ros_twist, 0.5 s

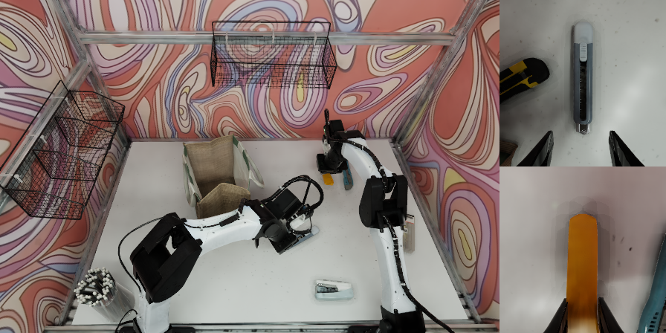R 556 -233 31, 25 2 -97, 3 -100 -1, 29. L 265 -50 75, 21 -36 -91, -87 -49 0, 53. Camera -117 60 888, 63 0 -77, 0 -100 0

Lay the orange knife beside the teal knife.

right_twist: {linear: {x: 0.000, y: 0.000, z: -0.026}, angular: {x: 0.00, y: 0.00, z: 0.00}}
right_gripper: {position: 0.000}
left_twist: {linear: {x: 0.000, y: 0.000, z: 0.000}, angular: {x: 0.00, y: 0.00, z: 0.00}}
left_gripper: {position: 0.054}
